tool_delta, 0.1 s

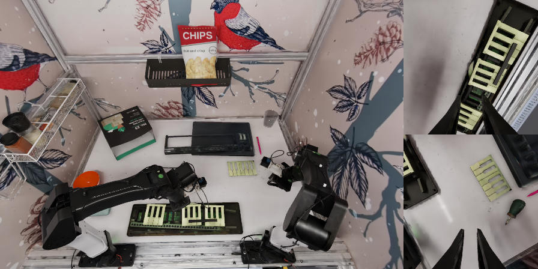R 296 758 385, -40 89 23, 49 -1 87, 20. L -75 750 300, 20 96 17, 40 7 -91, 32. Camera 874, 0 76 65, 100 0 0

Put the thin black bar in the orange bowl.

R474516490497485509499 L509533516494489515499
